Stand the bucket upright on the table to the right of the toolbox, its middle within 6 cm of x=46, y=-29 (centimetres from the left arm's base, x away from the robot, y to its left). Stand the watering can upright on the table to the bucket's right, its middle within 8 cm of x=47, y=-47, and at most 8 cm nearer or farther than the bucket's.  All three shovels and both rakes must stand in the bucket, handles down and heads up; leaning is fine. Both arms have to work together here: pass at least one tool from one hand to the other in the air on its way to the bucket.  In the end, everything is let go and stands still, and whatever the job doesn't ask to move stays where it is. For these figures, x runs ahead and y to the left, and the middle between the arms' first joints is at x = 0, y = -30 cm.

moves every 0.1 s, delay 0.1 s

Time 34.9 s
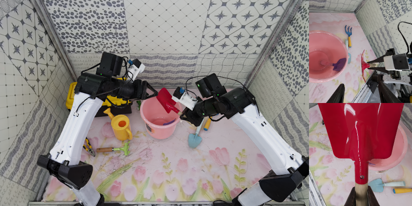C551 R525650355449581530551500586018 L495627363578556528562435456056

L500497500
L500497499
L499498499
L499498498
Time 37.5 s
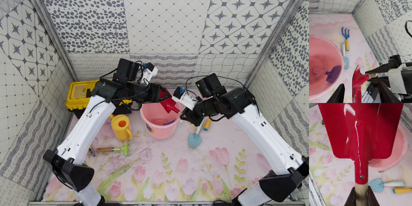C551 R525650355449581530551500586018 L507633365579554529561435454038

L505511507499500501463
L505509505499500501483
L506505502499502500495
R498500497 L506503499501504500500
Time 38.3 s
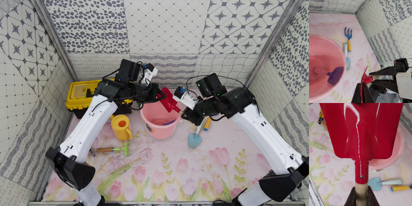C551 R526650356451581531553499585026 L508636368578555530563435457004

R498500498500499502540 L502499497
R502501499500500499512 L496497500
R504503500500501498507 L493497503499496500497
R505504499 L494497503499496500497
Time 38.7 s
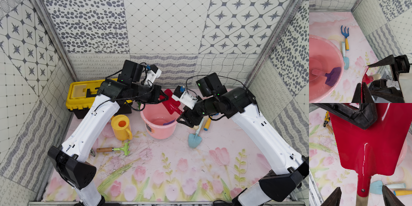C551 R525649355447579530551501586067 L510636366579555527560436452004

R505504499 L495497502499497500497
R504504499 L496497501499497499497
R504503499 L496497502500497499497
R504501499 L497497502
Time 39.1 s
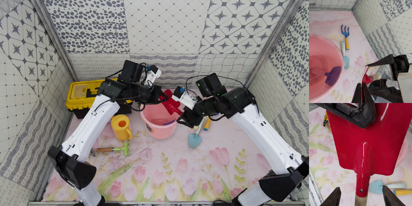C551 R525650355448580530551501586067 L510636366579555526561435454004

R503501499 L497497502
R511497489497500497500 L497496501
R518492480494499496500 L498497501
R527481483494504498500 L487499507504489507497
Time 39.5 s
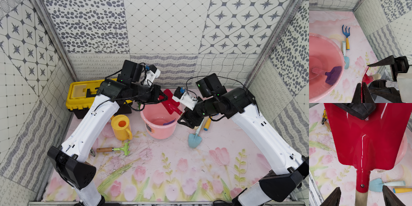C551 R527651353451582528551501586067 L509636367579555528562435455004

R533470491496509500500 L476503514505478515497
R541486511495520501500 L467497514510468522497
R545508526492529501500 L461489510513462526497
R550535534486536499500 L463479503516461526497
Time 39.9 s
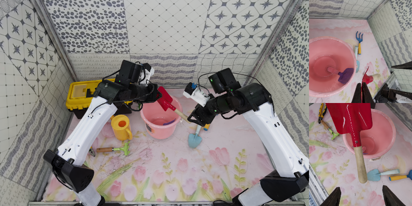C551 R540645355456583533564503577067 L502636370559564549581450468004

R551550539483538498500 L461472502519461525497
R550553541483539497500 L461476501519461523497
R550555543483540497500 L462482501519461523497
R550556542482540496500 L465491499518462522497
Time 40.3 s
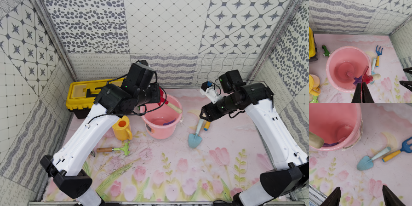C551 R557660365473591531589511545067 L496628369526561575596473489004

R552557540482540496500 L467495497517463522497
R552557538481540495500 L473504497514468521497
R553556535481541495500 L480512496511473521497
R552553534481540495500 L492520498505483518497
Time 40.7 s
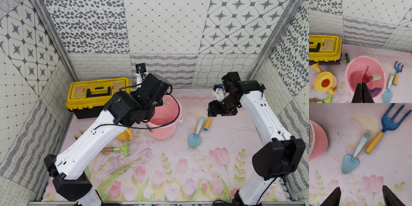C551 R574679376489598519599510505067 L490625366495550587598487514004

R552551530481540495500 L504524499500491515497
R548548528482536495500 L505519500499495511497
R544546525482533495500 L503514500499497509497
R532535522487522497500 L501510500499498508497
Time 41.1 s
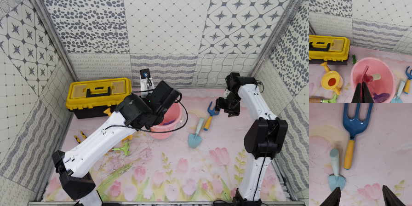C551 R590694389498600505595504468067 L491629366486548587598492520004

R522526519492514498500 L500510500499498508497
R510514506495507499500 L501510500499498508497
R504507500496504499500 L501510500499498508497
R501506496496503500500 L501510500498499507497
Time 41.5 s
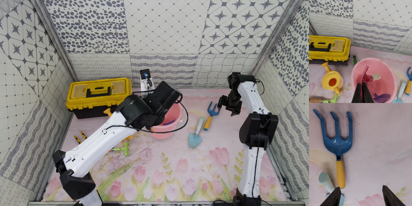C551 R595699394499600502591502458067 L490629366484547587598495521004

R501506496496503500500 L501508500498500506497
R501506497496503500500 L500504499499500503497
R500506497496502500500
R501506498497502500500
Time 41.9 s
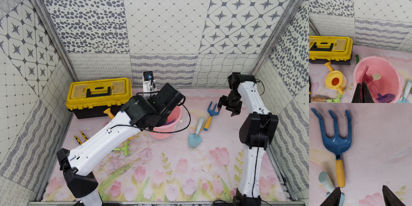C551 R595699394499600501590501457067 L491632366482548586598500521004

R501507498497501500500
R501505498
R500502499
hold
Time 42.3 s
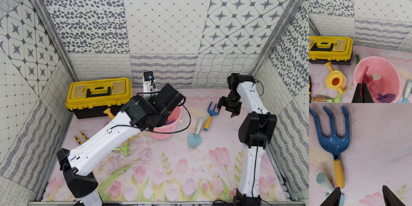C551 R595701393499600498590500456067 L491632366481548586598500521004

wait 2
L502510503495502502497
L504521506490503504497
L507539514483504507497
L511552521478504510497
L511554528478503509497
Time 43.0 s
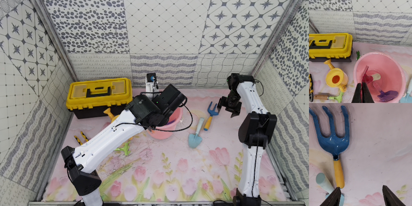C551 R595701393499600498590500456067 L492640369479556580598508519004

L512551529480503507497
R490501517510504500476 L511544527486503502497
R480502532520508500476 L510537526490503498497
R465508531523508501487 L505532520495503495497
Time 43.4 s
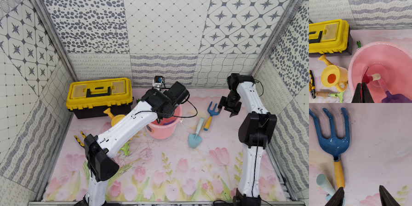C551 R595704395500600501588501453044 L495656378475567570597519517004

R451504528525506502500 L502532518497502493497
R458505522521503502500 L497536512497502494497
R472511517516501501500 L494526509499502492497
R489519513510501501500 L492517506501501492497
